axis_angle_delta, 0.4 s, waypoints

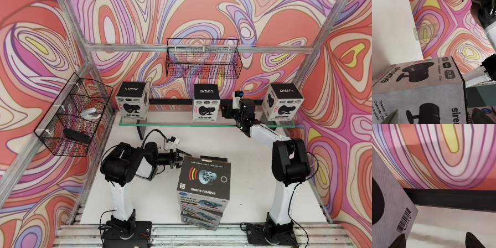R 576 -153 199, 87 34 -34, 27 -93 -25, 57. L 286 52 123, 6 -100 -2, -17 -3 99, 69. Camera -155 54 881, 66 2 -75, 3 -100 0

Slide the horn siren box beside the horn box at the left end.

right position: 0.6 -0.1 0.0; rotation: -0.96 -0.25 -0.11 9.5; gripper: 5.6
left position: -6.4 -1.5 -3.2; rotation: 0.01 0.11 -0.99 13.3; gripper: 6.9
